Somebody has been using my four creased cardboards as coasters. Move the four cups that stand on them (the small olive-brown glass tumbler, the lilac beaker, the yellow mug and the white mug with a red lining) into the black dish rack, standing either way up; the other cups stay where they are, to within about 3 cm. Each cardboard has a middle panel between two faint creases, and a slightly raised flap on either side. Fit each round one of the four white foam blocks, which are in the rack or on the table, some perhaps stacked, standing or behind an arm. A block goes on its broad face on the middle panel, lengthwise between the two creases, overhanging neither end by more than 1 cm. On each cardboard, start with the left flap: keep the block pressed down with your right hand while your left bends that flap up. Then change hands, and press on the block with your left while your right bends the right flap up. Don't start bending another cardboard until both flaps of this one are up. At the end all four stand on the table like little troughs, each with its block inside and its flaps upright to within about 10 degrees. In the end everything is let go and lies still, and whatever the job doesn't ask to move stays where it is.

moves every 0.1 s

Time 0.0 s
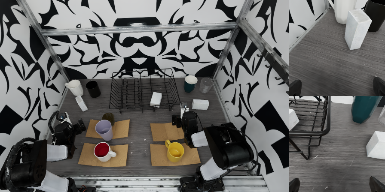C551 R554701373502548587599488504095 L389698361471542586594496533094

R496488501502498500500 L500481503503501501500
R493476503504496500500 L500463505507501502500
R481465494502492500500 L512442504508502502500
R470459487499488500500 L523429503507502502500
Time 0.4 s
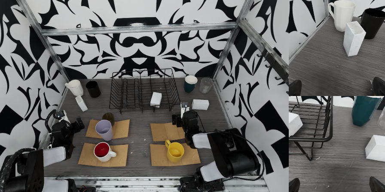C551 R552695372500547588599489506095 L390687362472537589595495532094

R458456475495483499500 L541431498503502500500
R453461466490481497500 L549441491
R459472450485478495500 L554459481493497498500
R466481438482475493500 L554470475491494498500
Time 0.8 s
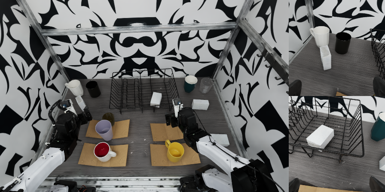C551 R537678363481548586596490527095 L412664361480531593597492523094

R481491424479471491500 L551483464492493500500
R488497415478466490500 L546491457495493502500
R496504408478463490500 L536504449497493503500
R499508402478460491500 L530509446500493503500
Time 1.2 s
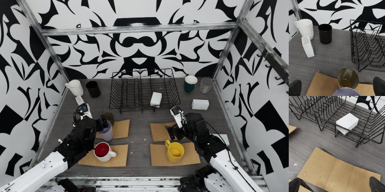C551 R535672340461561569582489556095 L435662349486536592598494518094

R502512408478463492500 L522515449501493504500
R500511414480464493500 L516522453501493505500
R497514434482471495500 L503521466500492506500
R497517449484478496500 L495517478501492506500
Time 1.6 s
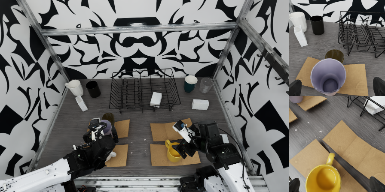C551 R537674322451572549566494575095 L446667335488537592599497514094

R495511466490485499500 L488509489502492504500
R496503480495491500500 L488504495502494503500
R497499489498494501500 L489501498502495503500
R497497493499496501500 L492500499501497503500
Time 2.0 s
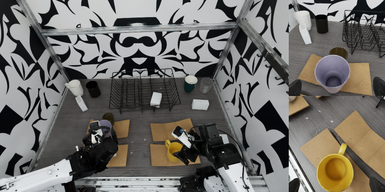C551 R537677314449577537557499582095 L445669333483536592598498519094

R497496495499497502500 L492500498501497503500
R497496496499498502500 L493500498501497503500
R497496497 L494500499501498503500
R498496498 L496500499
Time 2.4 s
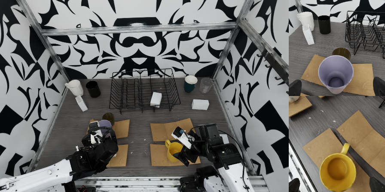C551 R536677313447577535556500583095 L443669333480535592598500521094

R499497499 L498500499
hold
hold
hold
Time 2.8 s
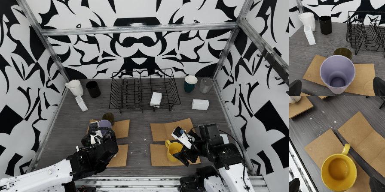C551 R536676313446577535555501583095 L442669333480534592598501521094

hold
R501506502501495500500
R503513503501491500500
R504524504500483499500
R502534501499476499500
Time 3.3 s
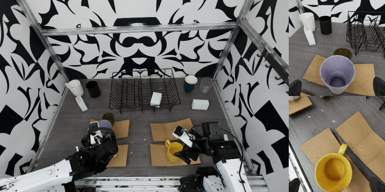C551 R538679315445577531550500587095 L442669333480534592598500521094

R498537499500476500500
R494534499502480501500
R489532501505486501500
R486533505505492501500
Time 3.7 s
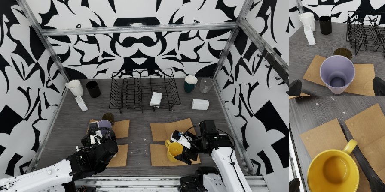C551 R537690315441578520534502594095 L442669333480534592598500521094

R486530505504496501500
R489525507
R495515508
R499510506
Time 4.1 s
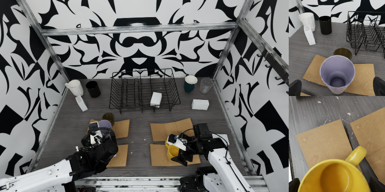C551 R533696316438576520530499595095 L442669333480534592598500521094

R501508503
R501508500
R502509498498501499500
R502510497497501499500
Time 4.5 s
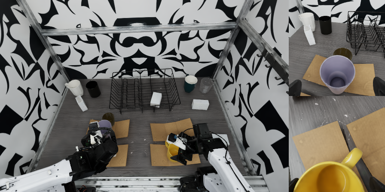C551 R533696317438576521531499595095 L442669333480534592598501521094

R502508497497501498492
R502505499499501499492
R501502500500501499484
R501501500500500499484
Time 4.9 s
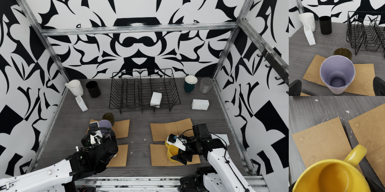C551 R533698316439577520531501595081 L442669333480534592598501521094

R501500500500500499484
R501500501501500499484
R501499502501500499492
R501499501501500499492
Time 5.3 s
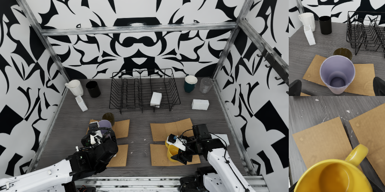C551 R533698316439577519531501595078 L442669333480534592598501521094

R501500501501500499492
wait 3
R500486503
R499471506
R497454515502506501490
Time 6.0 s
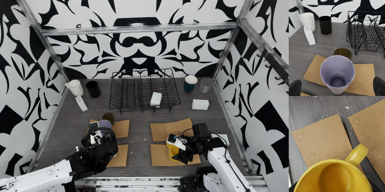C551 R535697316443580519533501594078 L442669333480534592598501521094

R491439524504510506490
R487441526506511509490
R486450524506510510490
R488467515504506509490
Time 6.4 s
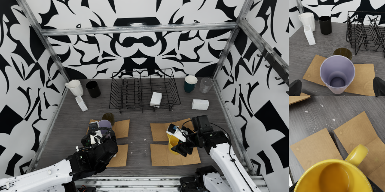C551 R534685322446580526543499590078 L442669333480534592598501521094

R490476510504503508490
R490478509505500508490
R490477509506499508490
R489477509506498508490
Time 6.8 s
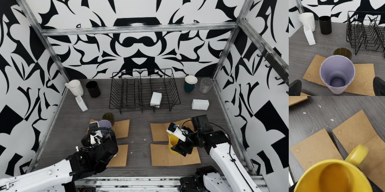C551 R534685323447580527546500589078 L443669333480534592598501521094

R489477509506498508490
R490478508506498507490
R490483505505497507490
R490479511506499507490
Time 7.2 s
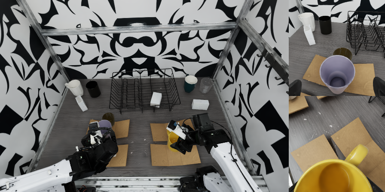C551 R533681324444577529546499589078 L443669333480534592598501521094

R490474518507501507490
R493468535507505505490
R495466548506509504490
R498464564505513503490
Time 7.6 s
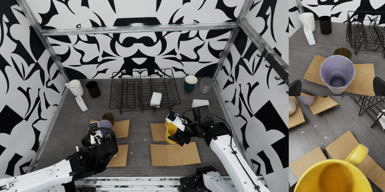C551 R530672334441574534550500587078 L443669333480534592598501521094

R501461574505516502490
R504460582506519500490
R506461586507522499490
R508467587506523499490
